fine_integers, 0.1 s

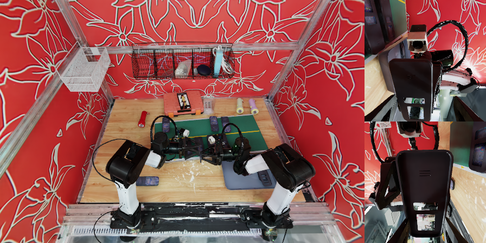R 254 -22 134, -1 100 -4, -8 -4 -100, 46. L 283 6 146, -3 -100 -2, 3 -2 100, 76. Camera -99 63 864, 61 2 -79, 0 -100 -2
25419,-2182,13363,-16057,541,686,4618,28278,631,14591,15870,3,-504,7559

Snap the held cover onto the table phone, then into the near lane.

26108,-1992,14347,-15801,202,211,124,28350,431,14492,15718,4,-188,7662
